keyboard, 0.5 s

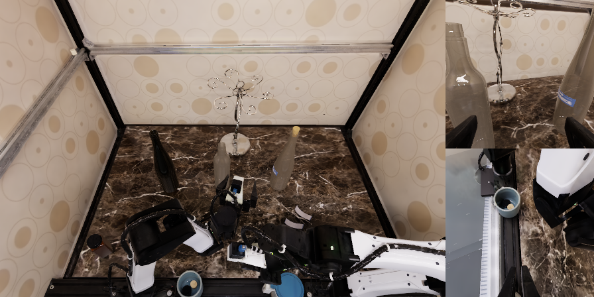R 60 688 166, -63 77 4, 6 0 100, 8. L 62 729 444, 28 -1 96, 96 0 -28, 94. Camera 899, 0 77 63, 100 0 0

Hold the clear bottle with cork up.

R> d42 r15 w8 i1 e6 j3 x1 L> d54 f2 w12 e7
